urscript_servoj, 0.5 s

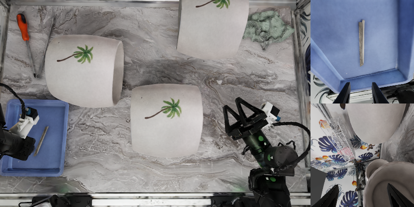R joints -4 58 14 42 -35 101, 316 -231 201, 86 51 -3, -14 16 -98, 75. L joints 23 84 59 -70 -4 41, 198 401 89, -11 3 -99, -32 -95 0, 34. Camera 199 5 902, 17 -2 -98, 0 -100 2
servoj([-0.0613, 1.0086, 0.2406, 0.7338, -0.6053, 1.7551]) # right
rq_move(50) # right
servoj([0.3962, 1.4724, 1.0381, -1.2215, -0.0694, 0.7243]) # left
rq_move(163) # left

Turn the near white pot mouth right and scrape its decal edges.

rq_move(49) # right
servoj([0.3981, 1.4546, 1.0567, -1.2481, -0.0671, 0.7260]) # left
rq_move(160) # left
